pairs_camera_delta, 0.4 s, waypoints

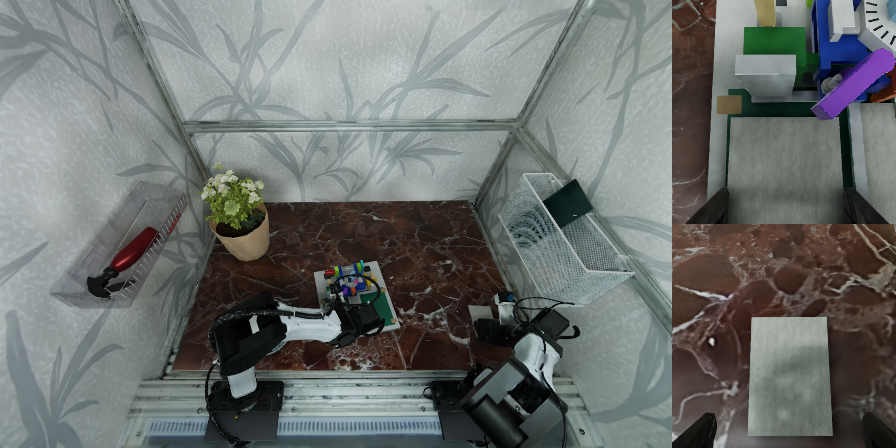R 479 312 844, 4 9 99, 100 4 -4, 91. L 7 297 883, -8 10 99, 98 -15 9, 71. Camera 902, -1 -64 -77

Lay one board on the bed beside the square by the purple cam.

R: position x=+0 y=+0 z=+0 rotation rx=+0.1 ry=+0.0 rz=+0.0 grip=+1 | L: position x=-3 y=-1 z=+8 rotation rx=-0.4 ry=-0.7 rz=+0.4 grip=-41
